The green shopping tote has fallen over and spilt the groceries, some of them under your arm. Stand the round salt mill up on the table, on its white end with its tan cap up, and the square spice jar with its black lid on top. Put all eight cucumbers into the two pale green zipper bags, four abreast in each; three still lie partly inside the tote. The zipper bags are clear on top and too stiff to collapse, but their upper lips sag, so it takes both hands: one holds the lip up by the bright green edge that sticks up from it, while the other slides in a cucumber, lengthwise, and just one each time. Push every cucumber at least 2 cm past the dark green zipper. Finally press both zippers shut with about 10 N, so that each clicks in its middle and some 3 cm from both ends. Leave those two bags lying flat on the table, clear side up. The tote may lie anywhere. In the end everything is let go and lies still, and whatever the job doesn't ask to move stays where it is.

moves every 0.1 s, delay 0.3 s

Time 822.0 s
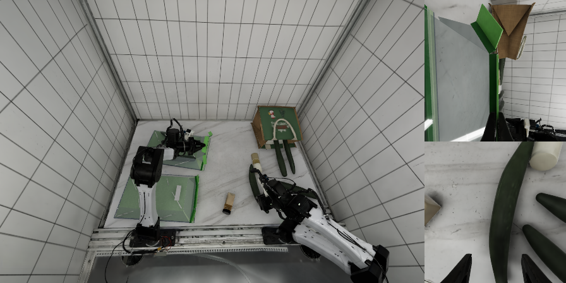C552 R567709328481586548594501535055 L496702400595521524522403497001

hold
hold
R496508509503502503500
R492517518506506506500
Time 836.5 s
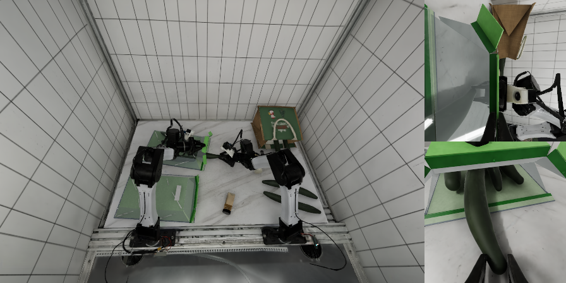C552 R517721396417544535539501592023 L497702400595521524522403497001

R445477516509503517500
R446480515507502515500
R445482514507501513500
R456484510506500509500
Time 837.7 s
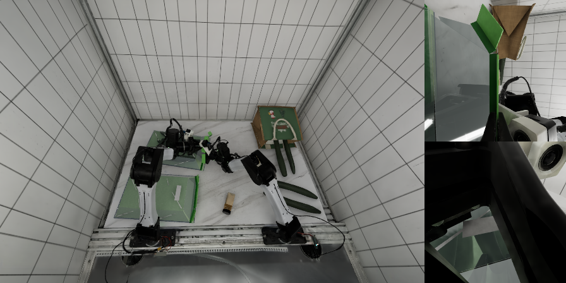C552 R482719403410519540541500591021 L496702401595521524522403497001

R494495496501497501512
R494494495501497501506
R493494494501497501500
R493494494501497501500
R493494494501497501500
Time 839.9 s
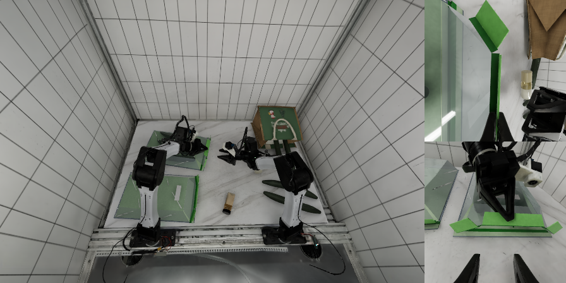C552 R516703386409533524520483597040 L499710400578557526560420495002

R540522410504478462511 L478508499507500544500
R536518423506478462511 L477510500507500544500
R535518431506479462506 L476512501506500545500
R533519442507480462506 L479519503505500543500
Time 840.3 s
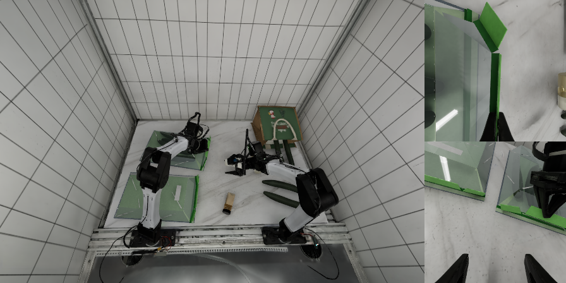C552 R524701363419557512492468595064 L500712400550581531586450491002

R531513452508481463500 L482523506505501540500
R528507462510481464500 L485525507503503525500
R527504466511481464500 L489525508501504511500
R527504470511481463500 L490520504499503504500
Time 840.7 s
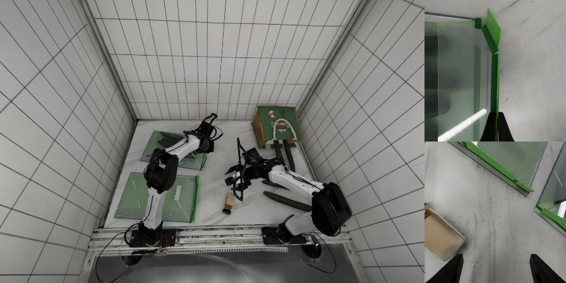C552 R527703344439579503459465584074 L501713400517591538598486488002

R528504472511482463500 L490517501497503503500
R528506475511483462500 L491514501497503502500
R529508476510483461500 L492513501497503502500
R527507476510483462500 L492513501497503502500
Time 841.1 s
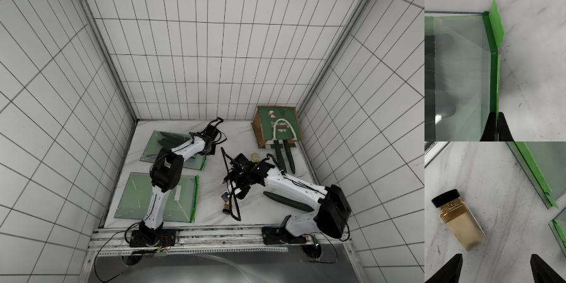C552 R526701333462592505432468566075 L499717400506592539599499487002

R525505477510482463500 L492512501497503502500
R519504479507486472500 L492512501497503502500
R514505482503489480500 L492512501497503502500
R519505492500495486500 L493512500497503502500
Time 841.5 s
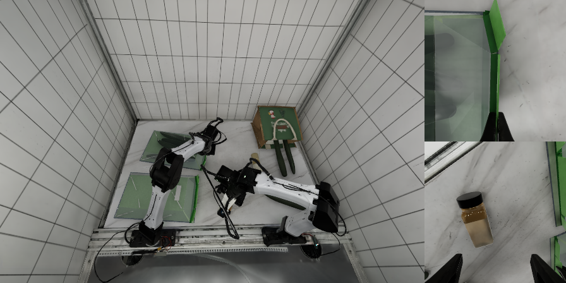C552 R524700324486598513412482545075 L499717400506592539599499487002

R522504499499499488500 L496510499498502502500
R524503502499501489500 L498507499
R524504502499501490500 L499503500
R524504502499501490500
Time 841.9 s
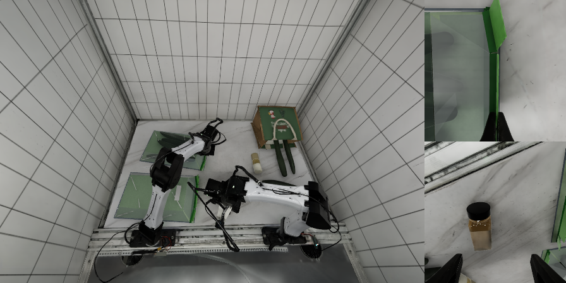C552 R521701318496598517406491532075 L498719400505592538599501486002

R524504502499501491500
R522504500499500491500
R518504500499500493500
R514503499499500495500
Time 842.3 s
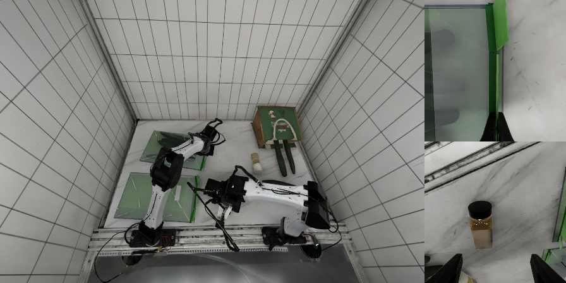C552 R521701318498598517406492532075 L497720400505593537599501485001

R509502499499500497500
R504500500
hold
hold
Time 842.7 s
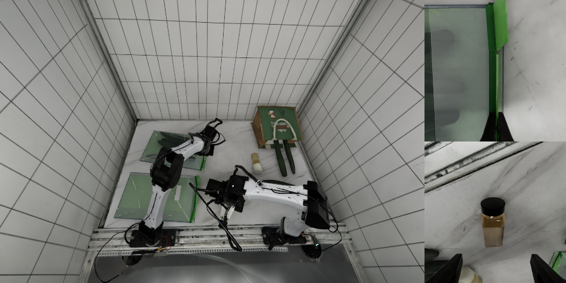C552 R526702318505599516405499532075 L497720400504593537599501485001

hold
hold
R498499500
R498499500
R498499500
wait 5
L500502500
L499504500
L499506500
L498507500
L498507500
L499507500
L498511496497501500500
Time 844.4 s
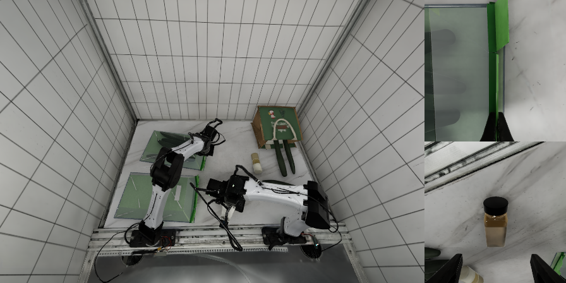C552 R526702319505599516405500532075 L497720400504593537599502485001

L496516492495501501500
L493525485491501503500
L489534478488501504500
L487542472484501506500
L483550465481501507500
L485551462480501507500
L484554459478501508500
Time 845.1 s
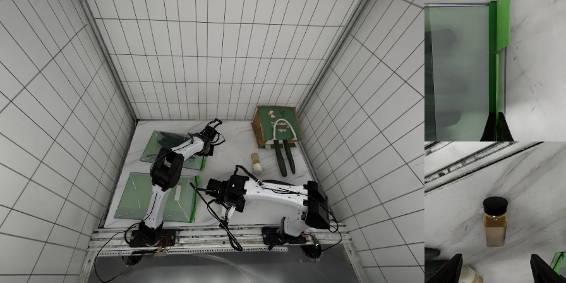C552 R526702319505599516405499532075 L496721400504593537599502485001

L484554459479501508500
L484554459479501508500
L484554460479501508500
L484554459479501508500
L484554459479501508500
L484554459479501508500
L484554459479501508500
L484554459479501508500
L484554459479501508500
L484554460479501508500
L484554459479501508500
L484554459479501508500
L494526481490501502490
L504497502502501496498
L500500498500501498514
L496504493497500500510
L494492491496500501507
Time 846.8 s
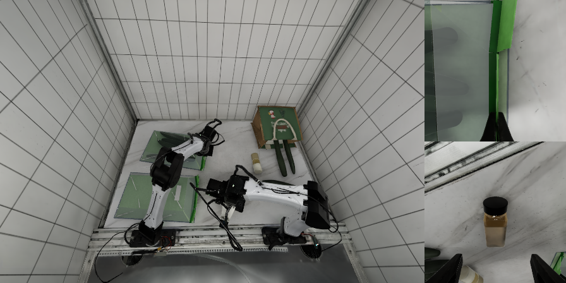C552 R526702319505599516405499532075 L496721400503593537599502485001

L491475496
L493466501502500502500
L495456510506500501500
L500455531514500499500
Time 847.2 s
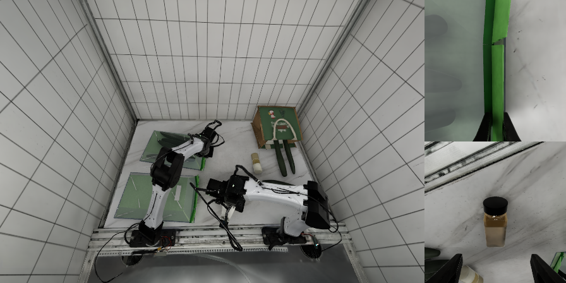C552 R526702319505599516405499532075 L496723397505595531599500484011

L503456548520500498500
L503464563524500498500
L502473573525500499500
L499478578525499499500
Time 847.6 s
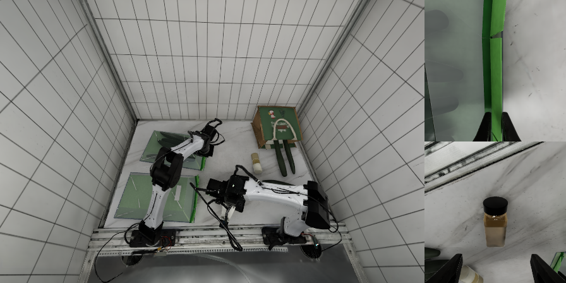C552 R526702319505599516405499532075 L497718397506595530599499483011

L496477581525497499500
L492481562520496500488
L490486543515496501488
L489484526512497502500
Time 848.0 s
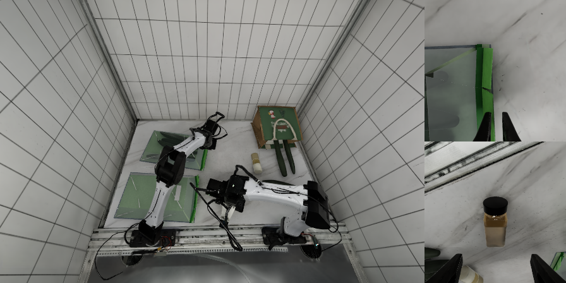C552 R526702319505599516405499532075 L502718413511590542598497481011

L489484525512497502500
L489484525512497502500
L489484525512497502499
L489484525512497502499
